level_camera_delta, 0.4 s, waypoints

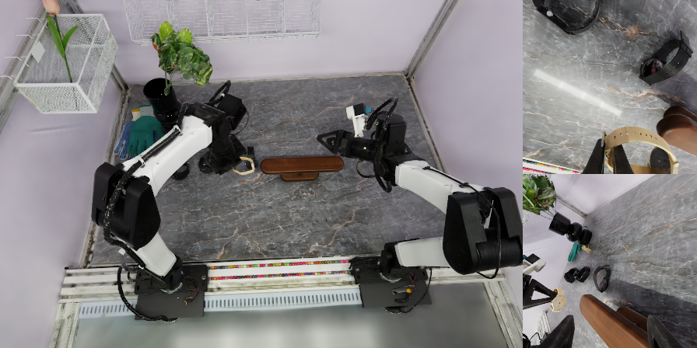R 174 688 465, -77 37 52, 59 74 33, 63. L -102 714 393, 10 99 6, 81 -12 58, 6. Camera 841, -2 89 46, 100 2 0

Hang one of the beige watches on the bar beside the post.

R407471460451460533499 L514455513498515492494
